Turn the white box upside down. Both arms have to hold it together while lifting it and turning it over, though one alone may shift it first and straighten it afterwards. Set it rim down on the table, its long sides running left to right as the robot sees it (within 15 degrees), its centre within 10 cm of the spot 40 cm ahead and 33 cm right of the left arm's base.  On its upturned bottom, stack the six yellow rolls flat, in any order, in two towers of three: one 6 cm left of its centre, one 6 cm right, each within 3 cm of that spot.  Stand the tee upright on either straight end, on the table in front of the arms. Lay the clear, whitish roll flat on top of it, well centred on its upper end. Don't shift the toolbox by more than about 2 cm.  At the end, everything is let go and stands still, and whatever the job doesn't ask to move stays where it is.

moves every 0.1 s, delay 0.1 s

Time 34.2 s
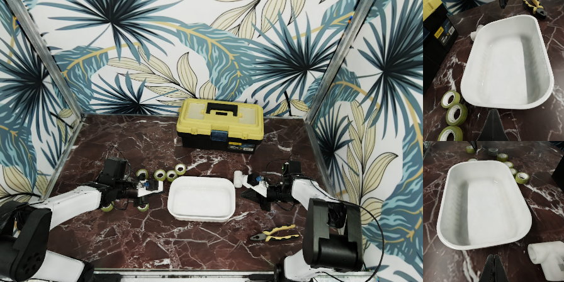C551 R532701350417553519516490598000 L464697352583552520501535406000

R498513504554477484500 L499524502536519512500
R498516500542481487500 L499523502525513508500
R498517500534485489500 L499523502516508505500
R499515503524490493500 L499515501510505502500
R499516503515494496500 L499508500507503501500
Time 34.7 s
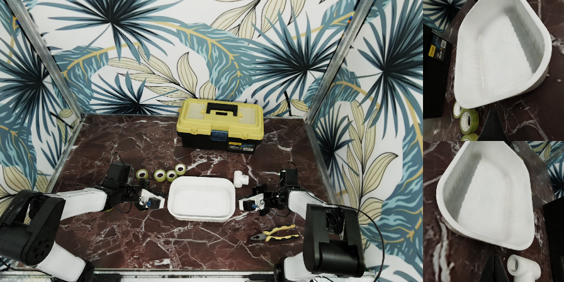C551 R531706350420554526488443582000 L464705353581555522479562424000

R500512503508497498500 L499503498505502500500
R500507501505499498500 L499503497503501500500
R500503499504499499500 L498504496
R500503497503499499500 L498504495
R500503496 L498503496
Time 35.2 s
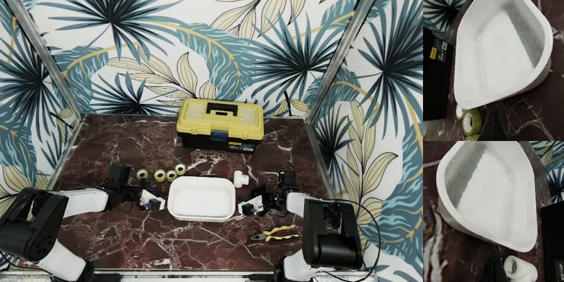C551 R531709352421554528483435574000 L464706354581554524477566428000

R500503496 L499501498
R500502497
hold
hold
hold
